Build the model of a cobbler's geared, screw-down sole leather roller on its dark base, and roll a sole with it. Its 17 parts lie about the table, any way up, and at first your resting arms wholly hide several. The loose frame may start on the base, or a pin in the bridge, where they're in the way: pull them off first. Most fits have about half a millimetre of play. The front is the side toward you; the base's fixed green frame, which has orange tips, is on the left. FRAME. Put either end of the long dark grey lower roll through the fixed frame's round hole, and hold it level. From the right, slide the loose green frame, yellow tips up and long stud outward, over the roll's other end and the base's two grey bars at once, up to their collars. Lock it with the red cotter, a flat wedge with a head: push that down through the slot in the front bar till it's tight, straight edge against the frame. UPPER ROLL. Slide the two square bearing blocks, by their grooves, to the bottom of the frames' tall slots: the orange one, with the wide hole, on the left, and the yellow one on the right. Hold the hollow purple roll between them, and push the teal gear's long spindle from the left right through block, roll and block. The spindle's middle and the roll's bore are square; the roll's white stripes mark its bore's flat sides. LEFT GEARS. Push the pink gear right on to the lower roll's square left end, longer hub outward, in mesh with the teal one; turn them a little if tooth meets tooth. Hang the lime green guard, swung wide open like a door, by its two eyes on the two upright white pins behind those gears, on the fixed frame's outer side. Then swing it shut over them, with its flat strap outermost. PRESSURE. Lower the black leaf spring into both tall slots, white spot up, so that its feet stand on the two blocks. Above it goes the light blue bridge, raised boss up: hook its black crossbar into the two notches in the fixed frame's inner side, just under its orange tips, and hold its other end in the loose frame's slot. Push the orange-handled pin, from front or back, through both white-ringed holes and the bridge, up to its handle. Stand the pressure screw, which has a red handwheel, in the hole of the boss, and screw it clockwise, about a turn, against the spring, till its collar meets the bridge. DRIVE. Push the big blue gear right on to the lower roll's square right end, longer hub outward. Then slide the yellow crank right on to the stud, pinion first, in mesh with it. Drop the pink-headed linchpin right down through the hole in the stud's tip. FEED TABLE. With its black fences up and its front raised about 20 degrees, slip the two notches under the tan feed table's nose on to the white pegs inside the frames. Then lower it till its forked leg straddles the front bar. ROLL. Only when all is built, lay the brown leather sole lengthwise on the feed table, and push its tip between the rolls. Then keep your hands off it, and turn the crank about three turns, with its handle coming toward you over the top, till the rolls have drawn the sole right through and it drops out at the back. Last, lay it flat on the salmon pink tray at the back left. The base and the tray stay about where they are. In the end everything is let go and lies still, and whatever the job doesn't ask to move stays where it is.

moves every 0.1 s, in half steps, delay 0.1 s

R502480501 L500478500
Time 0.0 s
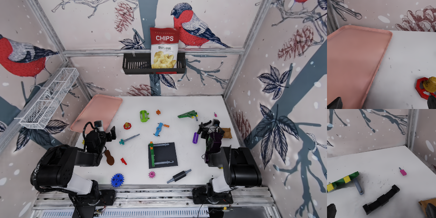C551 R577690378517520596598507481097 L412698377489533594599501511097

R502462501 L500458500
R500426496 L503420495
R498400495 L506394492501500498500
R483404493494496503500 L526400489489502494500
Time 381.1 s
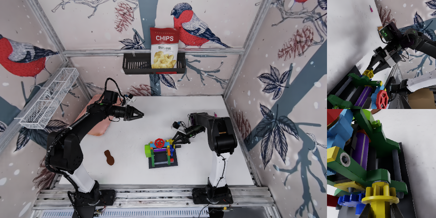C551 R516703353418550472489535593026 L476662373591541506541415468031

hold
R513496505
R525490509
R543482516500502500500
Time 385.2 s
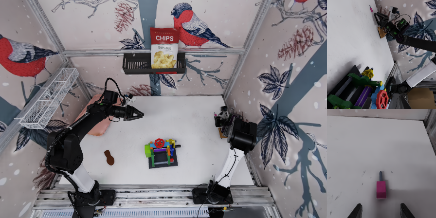C551 R605716414492549587600499510039 L476662373591541506541415468031

R492522519495492502500
R487522511495492502500
R487520511496494500500
R488520510496494500500
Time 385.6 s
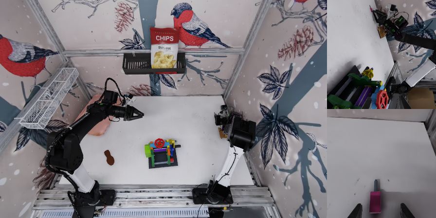C551 R606718418491549587599500511039 L476662373591541506541415468031

R485518508496496500500
R484516509496496500500
R483516511496496500500
R486514509
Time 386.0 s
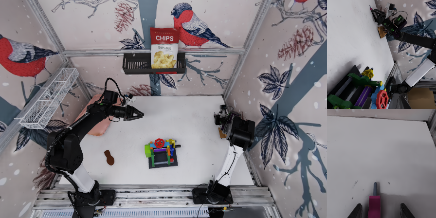C551 R606719420490549587599500512039 L476662373591541506541415468031

R490514502
R490512497
R491512495
R491512495
R491512495496498500489
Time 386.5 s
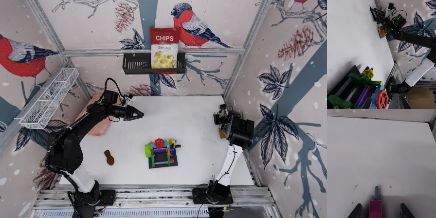C551 R605720421489549587599499513039 L476662373591541506541415468031

R493510496496498500489
R493510496496498500494
R496508498
R498504499
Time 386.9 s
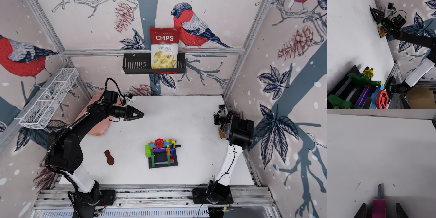C551 R604721421488550586599500513029 L476662373591541506541415468031

hold
R500502500500500500490
R501502498500500500490
R501502498500500500494
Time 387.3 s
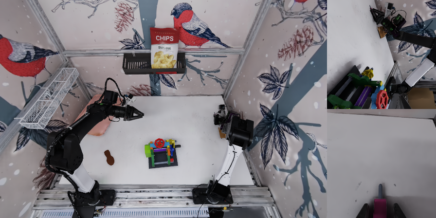C551 R604721421488550586599500514022 L476662373591541506541415468031

hold
hold
hold
R503502499500500500481
R501502498500500500481
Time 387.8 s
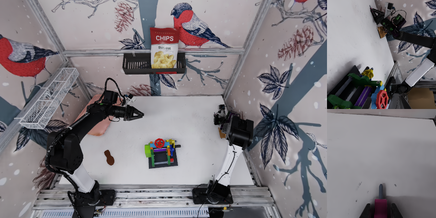C551 R604721421488550586599500514016 L476662373591541506541415468031

R501502498500502500488
R503502499500502500488
R501502498500502500488
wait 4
R499472497
R499444497
R470424489486504522490
R441406478476506542490
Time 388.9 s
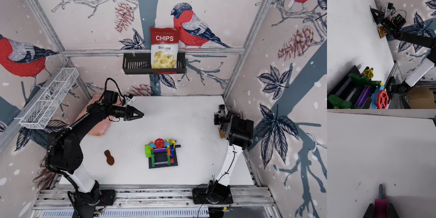C551 R604720420488552585599501513013 L476662373591541506541415468031

R412396469468512560490
R394400460461514570490
R384414446454518575490
R382422436447522578490
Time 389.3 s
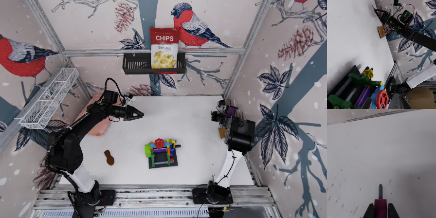C551 R593710416480561577596526505013 L476662373591541506541415468031

R376424426444526577490
R374422422440530575490
R370424416439532569490
R370428413434534565490
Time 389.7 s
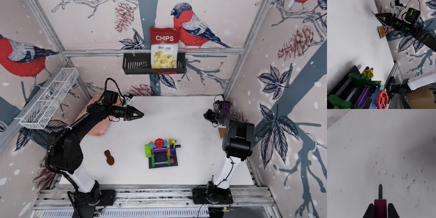C551 R575704406466572561582555481013 L476662373591541506541415468031

R372434405430538560490
R373436401428540555490
R378438393425544548490
R381438387423546543490
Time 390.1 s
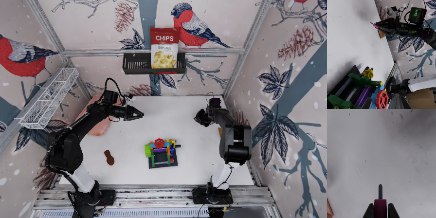C551 R555700393455579541561561449013 L476662373591541506541415468031

R388436382420550535490
R394438376420552528490
R405436368417554520490
R415438365417554512490
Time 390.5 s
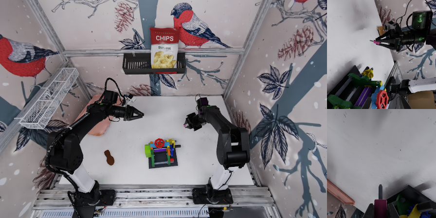C551 R537697376450584519539542418013 L476662373591541506541415468031

R432446371425552505490
R445454378430548499490
R465480412451536499490
R481506442469526499490
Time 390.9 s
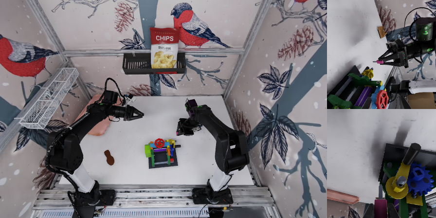C551 R525693359450587500520512403013 L476662373591541506541415468031

R495506466484516501490
R499496477492510503490
R498480487498506504490
R497480485
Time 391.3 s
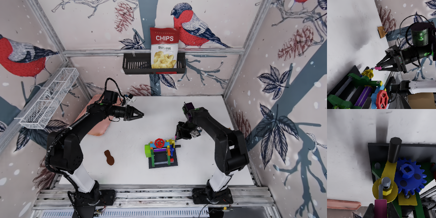C551 R523697355451587496512503401013 L476662373591541506541415468031

R498480483
R498480483
R497480485
R499486486
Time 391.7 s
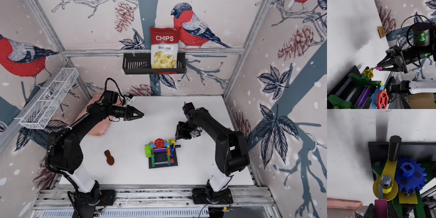C551 R523696355451587498511503401013 L476662373591541506541415468031

R499494488
R499498493
hold
hold
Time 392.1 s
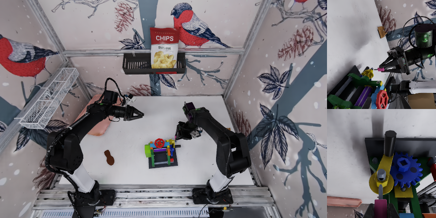C551 R523694353450587497511502401013 L476662373591541506541415468031

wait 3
R499504502
R497506501
R497506501
R499506502
R501506503
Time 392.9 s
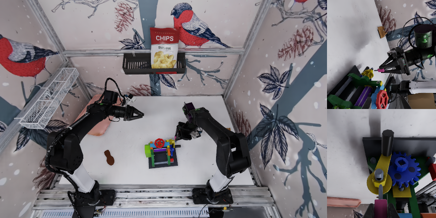C551 R523694353450587496511502401013 L476662373591541506541415468031

R500504504
R500504504
R500502504
R501502503
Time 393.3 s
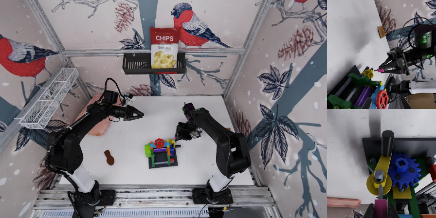C551 R523695353450586496511502401013 L476662373591541506541415468031

hold
hold
hold
R504502502
R505504503
R505504503
R502504501
R502504501
R502504501
R502504501
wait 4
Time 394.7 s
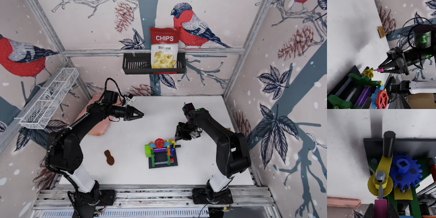C551 R523695353450586496511502401013 L476662373591541506541415468031

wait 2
R498502499
R498504499
R498506499
R498510499
R497510501
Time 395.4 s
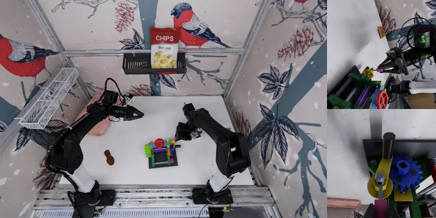C551 R523696353450586496511502401013 L476662373591541506541415468031

R497508501
R497508496
R497508496
R499508497
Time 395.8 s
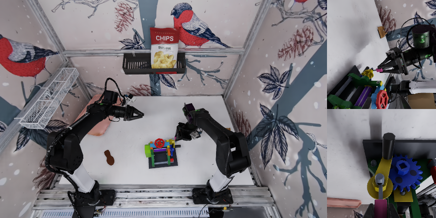C551 R523696353450586496511502401013 L476662373591541506541415468031

R501508498
R501508498
R501508498
R499508497
R500500500
R500492500502502501490
R500480500501500498490
R501468503502498496490
R500470504
R500474504
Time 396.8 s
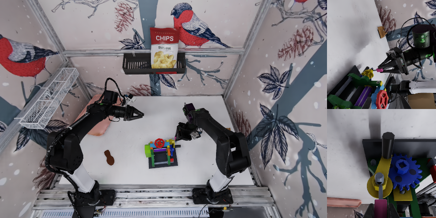C551 R523695353449586496510502401013 L476662373591541506541415468031

R499490502
R500498500
R499504502
R499504502
hold
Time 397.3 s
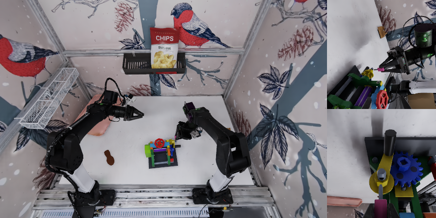C551 R523694354449586496510502401013 L476662373591541506541415468031

hold
hold
hold
hold
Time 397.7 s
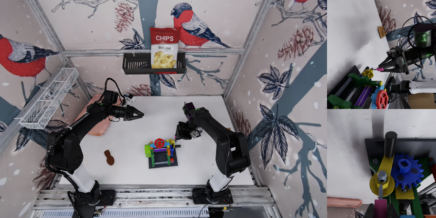C551 R523695354450587497510502401013 L476662373591541506541415468031

hold
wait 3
R501500498500500504490
R504502497499502506490
R504502497499502506490
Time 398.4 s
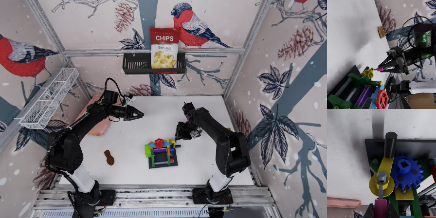C551 R523695354451587497511503401013 L476662373591541506541415468031

R501500498499502506490
R500496500499502506490
R500496500
R500496500
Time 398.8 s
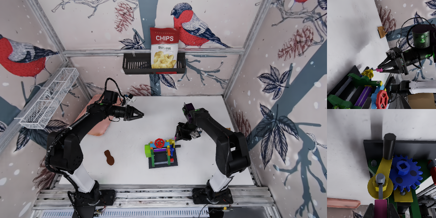C551 R523696353450587496512502401013 L476662373591541506541415468031

hold
hold
hold
hold
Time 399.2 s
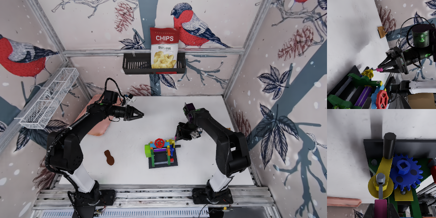C551 R523696353449586496511502401013 L476662373591541506541415468031

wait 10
R502500501
R502504501
R502506501
R500510500
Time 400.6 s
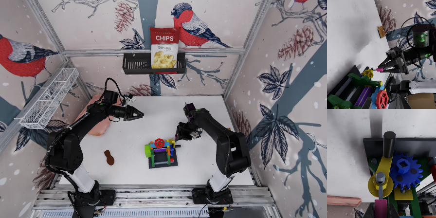C551 R523696353448585496511502401013 L476662373591541506541415468031

R500512500
R499510502
R499508502
R499508502
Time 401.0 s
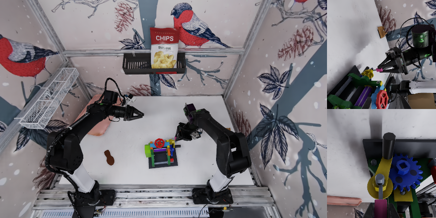C551 R523696353448585496510502401013 L476662373591541506541415468031

R500510500
R500510500
R500508500
R501508498
R501508498
R499500497500500500490
R496492498
R498480499
R501468503
R500468504
R499470506
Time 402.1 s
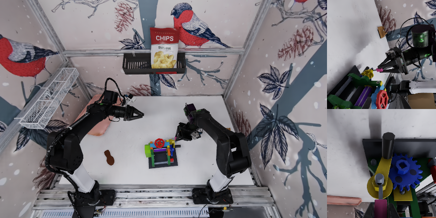C551 R523695353447585496510502401013 L476662373591541506541415468031

R500484504
R500492504
R500496504
R500498504
R500498504
